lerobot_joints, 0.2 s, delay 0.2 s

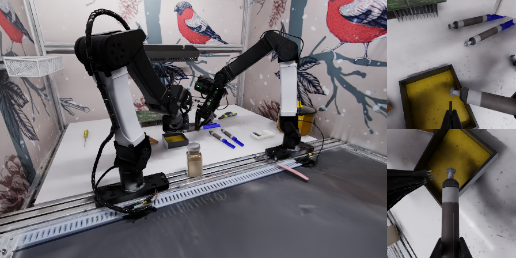R joints 40 99 61 -32 -27 7, 234 -8 74, -6 56 -83, 60 -64 -47, 18. L joints -51 78 25 11 -18 -22, 251 77 74, 69 -35 -64, -39 -92 8, 3. Camera -511 336 390, 85 -37 -37, -40 -92 0
{"right_j1.pos": 40.1, "right_j2.pos": 99.5, "right_j3.pos": 61.3, "right_j4.pos": -31.9, "right_j5.pos": -26.5, "right_j6.pos": 7.2, "right_grip.pos": 19, "left_j1.pos": -50.7, "left_j2.pos": 78.1, "left_j3.pos": 25.3, "left_j4.pos": 11.5, "left_j5.pos": -18.3, "left_j6.pos": -21.9, "left_grip.pos": 3}

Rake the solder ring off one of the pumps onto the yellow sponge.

{"right_j1.pos": 40.1, "right_j2.pos": 99.5, "right_j3.pos": 61.3, "right_j4.pos": -31.9, "right_j5.pos": -26.5, "right_j6.pos": 7.2, "right_grip.pos": 0, "left_j1.pos": -50.5, "left_j2.pos": 82.4, "left_j3.pos": 26.7, "left_j4.pos": 14.3, "left_j5.pos": -18.1, "left_j6.pos": -21.9, "left_grip.pos": 0}
